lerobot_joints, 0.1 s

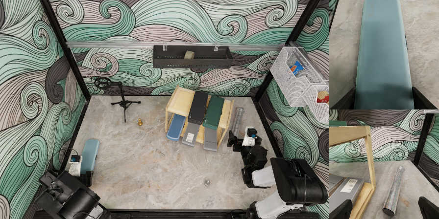R joints -2 92 12 74 0 -1, 371 -320 138, 99 -5 -11, -4 -100 2, 95. L joints 59 79 19 -5 37 50, 209 452 19, 70 -2 -72, -1 -100 2, 75. Camera -121 67 899, 64 -1 -76, 0 -100 1
{"right_j1.pos": -2.5, "right_j2.pos": 91.6, "right_j3.pos": 12.2, "right_j4.pos": 73.5, "right_j5.pos": 0.3, "right_j6.pos": -0.8, "right_grip.pos": 100, "left_j1.pos": 58.6, "left_j2.pos": 78.9, "left_j3.pos": 19.2, "left_j4.pos": -4.8, "left_j5.pos": 37.0, "left_j6.pos": 50.5, "left_grip.pos": 79}

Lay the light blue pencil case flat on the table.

{"right_j1.pos": -2.5, "right_j2.pos": 91.6, "right_j3.pos": 12.2, "right_j4.pos": 73.5, "right_j5.pos": 0.3, "right_j6.pos": -0.8, "right_grip.pos": 100, "left_j1.pos": 58.4, "left_j2.pos": 77.5, "left_j3.pos": 19.5, "left_j4.pos": -5.9, "left_j5.pos": 36.7, "left_j6.pos": 50.4, "left_grip.pos": 96}
